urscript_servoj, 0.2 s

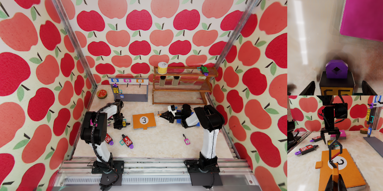R joints 13 120 40 73 -75 -4, 321 -60 108, 2 100 -3, 100 -2 -4, 7. L joints -7 102 60 -48 0 -105, 293 264 19, -1 0 -100, 99 13 -1, 70. Camera -131 77 889, 64 0 -77, -1 -100 0
servoj([0.2291, 2.0894, 0.6983, 1.2696, -1.3159, -0.0719]) # right
rq_move(235) # right
servoj([-0.1221, 1.7838, 1.0450, -0.8340, 0.0000, -1.8307]) # left
rq_move(67) # left

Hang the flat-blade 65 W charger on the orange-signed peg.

rq_move(255) # right
servoj([-0.1248, 1.7848, 1.0330, -0.8193, 0.0030, -1.8285]) # left
